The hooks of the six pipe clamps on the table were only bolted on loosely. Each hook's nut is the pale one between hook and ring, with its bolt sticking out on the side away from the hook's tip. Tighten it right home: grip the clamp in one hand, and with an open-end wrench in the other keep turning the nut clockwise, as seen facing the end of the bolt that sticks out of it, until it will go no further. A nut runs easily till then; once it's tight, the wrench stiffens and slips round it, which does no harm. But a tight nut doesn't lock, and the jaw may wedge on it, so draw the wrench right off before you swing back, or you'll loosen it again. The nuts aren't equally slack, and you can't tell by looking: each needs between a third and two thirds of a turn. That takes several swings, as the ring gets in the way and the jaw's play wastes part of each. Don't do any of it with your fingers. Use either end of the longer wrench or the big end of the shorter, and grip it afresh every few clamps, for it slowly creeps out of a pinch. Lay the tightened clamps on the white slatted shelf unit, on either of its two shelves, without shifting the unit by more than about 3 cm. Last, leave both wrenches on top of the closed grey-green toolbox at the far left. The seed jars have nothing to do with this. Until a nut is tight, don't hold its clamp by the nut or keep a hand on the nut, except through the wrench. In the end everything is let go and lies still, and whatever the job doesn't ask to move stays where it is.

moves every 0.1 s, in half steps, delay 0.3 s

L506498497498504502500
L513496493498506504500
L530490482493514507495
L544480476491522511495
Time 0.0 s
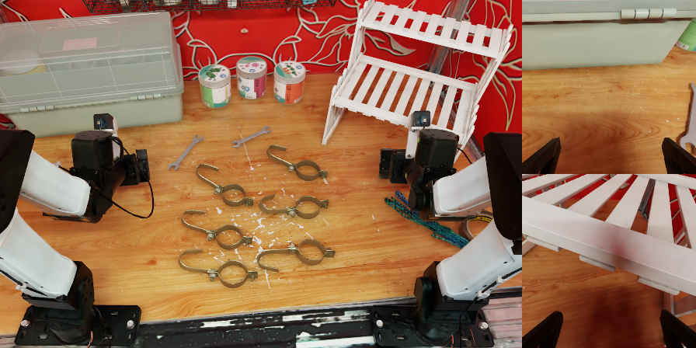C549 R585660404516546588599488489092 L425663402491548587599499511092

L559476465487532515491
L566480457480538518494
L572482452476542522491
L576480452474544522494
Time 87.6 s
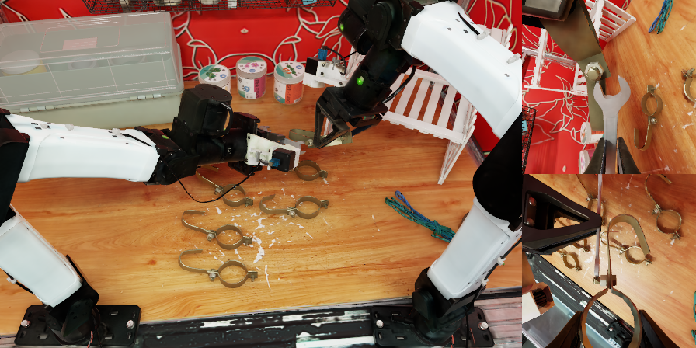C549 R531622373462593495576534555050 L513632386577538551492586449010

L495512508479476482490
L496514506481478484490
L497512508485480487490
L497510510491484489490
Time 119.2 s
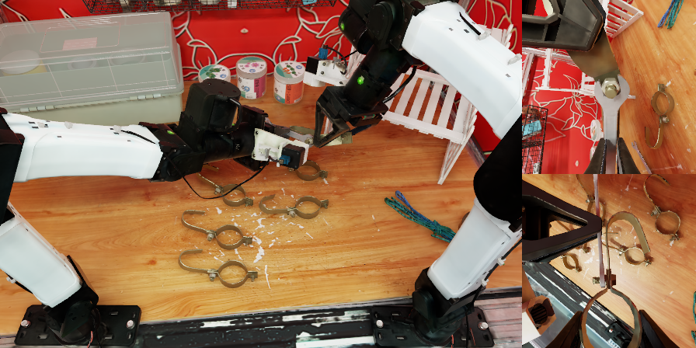C549 R531622374462592495576534555050 L515628387574537556489589456010

L502494500
L502494500
L502494500
L502494500
L502494500
L502494500
L500498500497498494491
L500502498491496489490
L496508498483492485490
L494514498478488478490
L490516501482490480490
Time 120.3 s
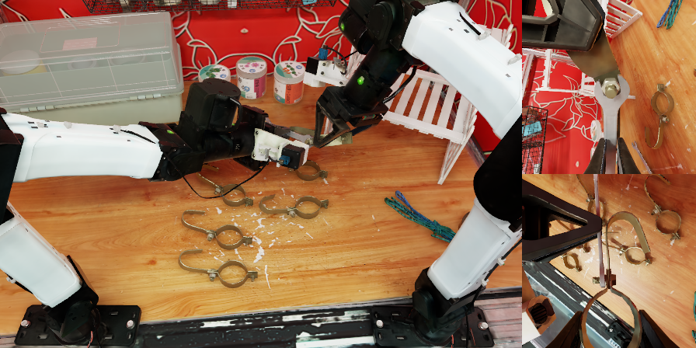C549 R531622373462592495576534555050 L515628387574537556488589456010

L486518505485492485490
L483518509499488482490
L481520508510484481490
L475520510516478479490
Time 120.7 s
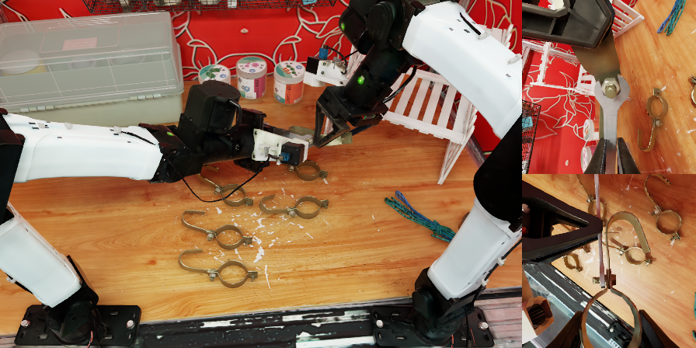C549 R531622374462592495576534555050 L514629386574538555494586449010

L477522514502490494490
R504500502 L474524520487500509490
R506502502 L480526518474512520490
R506502500 L485528517468520527491
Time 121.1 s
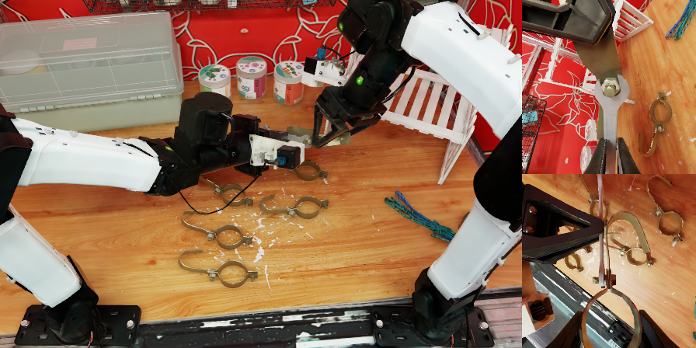C549 R530622373461592495575535556050 L514629386576529558504588452010

R508502497 L485530509483504515491
R509506491497500494490 L484534503500488500490
R511508489497498492490 L486536501504484496490
R509508493497498492490 L484534505502484498490
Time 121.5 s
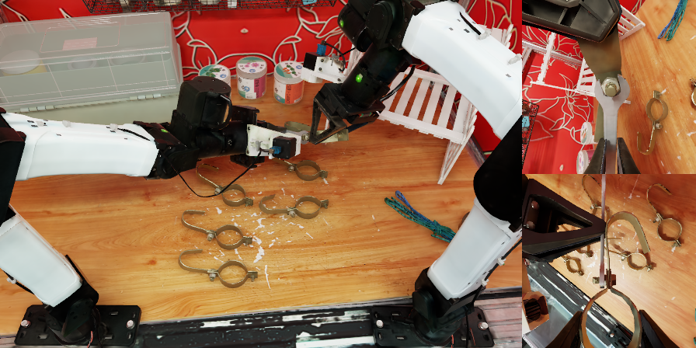C549 R529621375459591497575536556050 L513628388578537550495584446010

R506506498 L479532510498486504490
R504504502 L479530512498488504490
R504504502 L479530512498488504490
R504504502 L479530512498488504490
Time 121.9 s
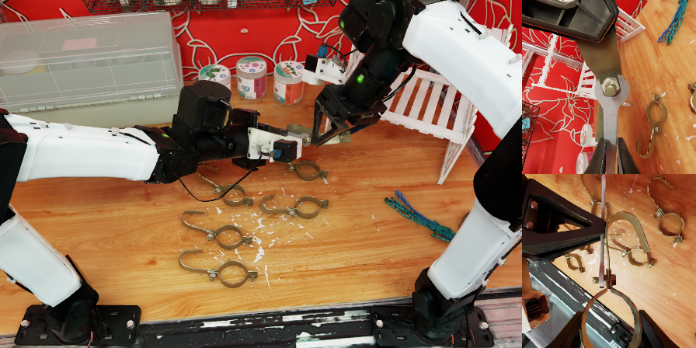C549 R530621374460592495575536555050 L514629386579534551498585447010

R504504502 L479530512498488506490
R504502502 L481526512496490506490
R506500500 L483524511496490506490
R506500498 L485524509495492508490
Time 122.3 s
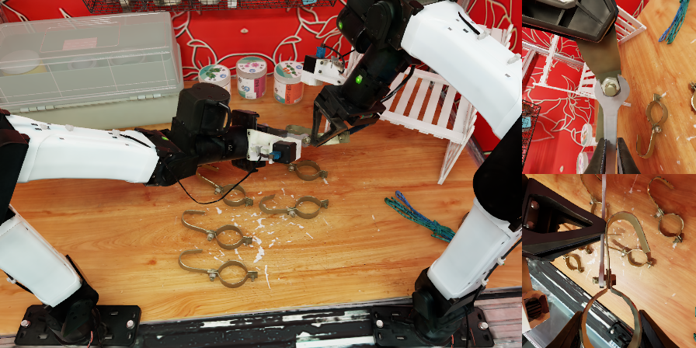C549 R529621374461592495575535556050 L513629386579533552499585448010

R506498498 L487522509495492508490
R506498497 L487522507495494508490
R506498495 L487522507495494508490
R506498495 L490522505495496508490
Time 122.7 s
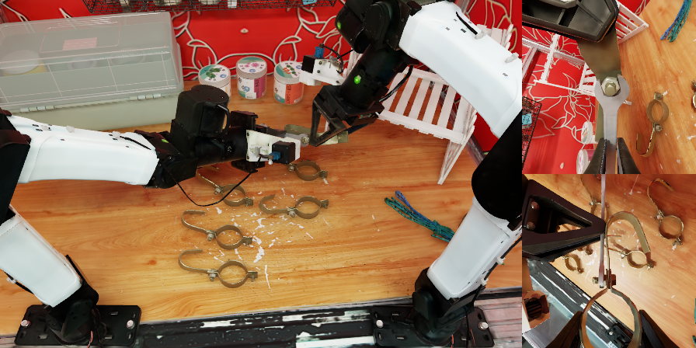C549 R529622374461592496575535557050 L513630387578532553500585448010

R506498495 L490522505495496508490
R506498495 L490520505495496508490
R506498495 L490520505495496508490
R506498495 L490520505496496506490
R506498495 L490520505496496506490
R506498495 L490520503496496506490
R504498494 L492520503496496506490
R504498494 L492520503496496506490
R504498494 L492518503496496506490
R504498494 L492518503496498506490
R505498492 L492518503498498506490
